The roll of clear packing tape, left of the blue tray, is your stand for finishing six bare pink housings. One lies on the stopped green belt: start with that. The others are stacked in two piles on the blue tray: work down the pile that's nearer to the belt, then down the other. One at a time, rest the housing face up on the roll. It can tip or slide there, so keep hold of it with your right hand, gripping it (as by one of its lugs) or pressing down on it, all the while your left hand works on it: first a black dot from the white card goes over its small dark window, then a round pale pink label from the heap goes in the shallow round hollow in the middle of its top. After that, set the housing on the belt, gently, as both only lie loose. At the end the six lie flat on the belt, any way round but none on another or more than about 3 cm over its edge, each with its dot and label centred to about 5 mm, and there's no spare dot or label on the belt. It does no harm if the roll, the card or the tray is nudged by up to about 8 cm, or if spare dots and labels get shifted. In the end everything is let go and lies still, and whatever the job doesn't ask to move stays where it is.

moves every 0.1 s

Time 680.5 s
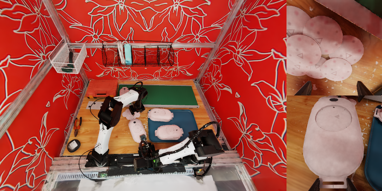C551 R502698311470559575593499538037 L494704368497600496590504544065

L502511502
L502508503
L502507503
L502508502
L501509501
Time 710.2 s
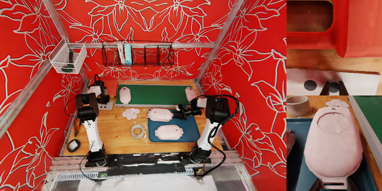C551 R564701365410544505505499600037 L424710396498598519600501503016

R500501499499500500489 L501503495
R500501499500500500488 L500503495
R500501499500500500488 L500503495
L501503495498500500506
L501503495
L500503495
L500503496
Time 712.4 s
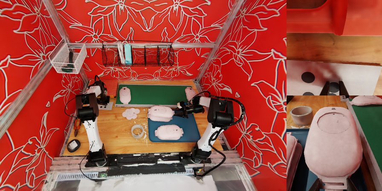C551 R563689363410544506505497600037 L424709392499599513600501503016

R480457491498508507490 L499467508504500501500
R477466489498510508490 L502464506506499501500
R478474492499511507490 L505463502507498501500
R482482498500512507490 L509463495507497501500
R483486501500512506490 L511464490506496501500
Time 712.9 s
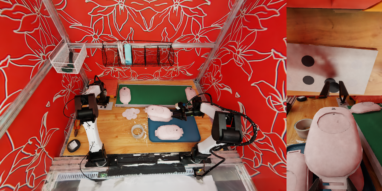C551 R556682355411543512514500599037 L425706389499600510600500504016

R483486502502512506490 L514468488506496501500
R482486503503511505490 L514471488506496501500
R481487503504512504490 L514473488506495501500
R480487503504514503490 L513472490506495501500
R478487500505517502490 L513472490506495501500
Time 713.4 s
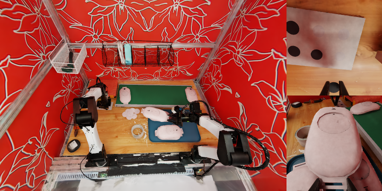C551 R547682347412542522527505596037 L431703378500600507600499508016

R475484500505519501490 L513473489506495502500
R474482501506521502490 L512474488506494502500
R475481504506523502490 L512474488506494502500
R478481507506525503490 L512475488506494501500
R480480510507526503490 L512475488506494501500
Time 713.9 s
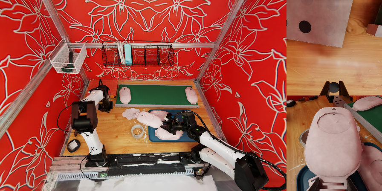C551 R535684335418547533539504592037 L437700369500600505599499513016

R482478513508526504490 L512476487505494501500
R483476513508526505490 L512476487505494502500
R483474513509526507490 L512477486505495502500
R481471512510527508490 L512478485505495502500
R479470511510527509490 L512478485505494501500
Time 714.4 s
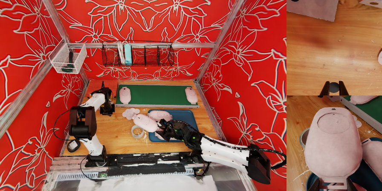C551 R527687328428553545553500585037 L442697360500600503599500517016

R477468511510528510490 L512478485505494501500
R474464511510530512490 L512479485504494501500
R468456509510531515490 L512480485504494501500
R462452505511533518490 L511481485504494501500
R459454501510534519490 L511481485504494501500
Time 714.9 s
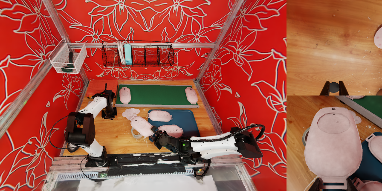C551 R517688320443556560568491573037 L448695351500600501598500521016

R470461505508530518490 L508482491505495501500
R475468504507529516490 L508482490505495501500
R477472500507529515490 L509483488504494501500
R471483494507528512490 L511482484504494501500
R470493490506526512490 L512481483504494501500
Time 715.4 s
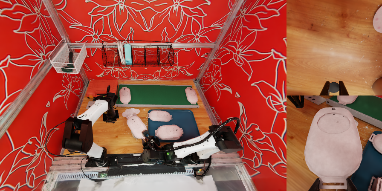C551 R505687314458552574584492554037 L452693344499600499597501525016

R482504498506522511490 L512482482504494501500
R492511503507518511490 L512482482503494500500
R498508506506513510490 L511483481503493500500
R496502504506509510490 L511484481503493500500
R494496503505507510490 L512484482503493500500
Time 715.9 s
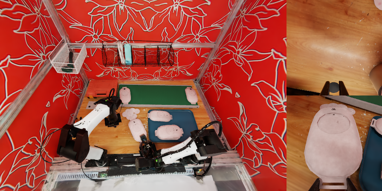C551 R503696312468553578591494542037 L457690335499600498596502529016

R494496502505505508490 L511485484503494500500
R494498502505505506490 L509486488503494500500
R495497503505504505490 L505487493503495499500
R495498503505503504490 L504488495503495499500
R496499502504503503490 L504488496504496499500
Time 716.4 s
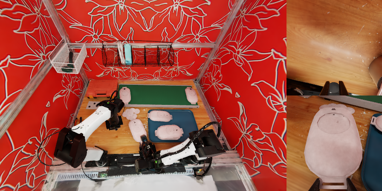C551 R503697312468552579592497540037 L460689330498600496594503533016

R496501502504503503490 L506488495504497499500
R497502501503502502490 L507487495504497498500
R497503501503502502490 L506487495504497498500
R497504501502502501490 L506488495504497498500
R498504501 L505489497504498499500
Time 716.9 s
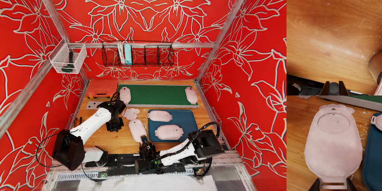C551 R503697311468551580592498539037 L462688327498600496594503535016

R498504501 L504489500504498499500
R497503501 L502490502504498498500
R497503501 L502490503504499498500
R497503501 L502490504504499498500
R497503501 L502490503504499498500
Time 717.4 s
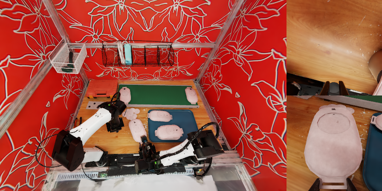C551 R503697311468551580592498538037 L462688326498600496593503536016

R498502501 L502490504504499499500
R498501501 L502491504503500499500
R498501501 L502493505
L502496504
L501498502
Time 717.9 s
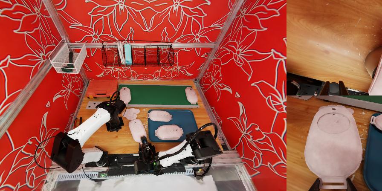C551 R502698311469550581593498537037 L462686327499600498593501537016

hold
hold
L509499510
R499500500 L518498520
L527499529
L531501532
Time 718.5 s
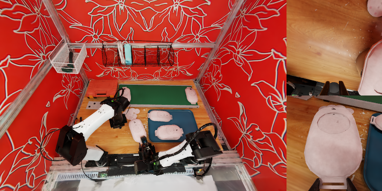C551 R502698311469550581593498537037 L468684332499600498594501535016

L527502529
L529503526
L532504525
L531505522
L529507516
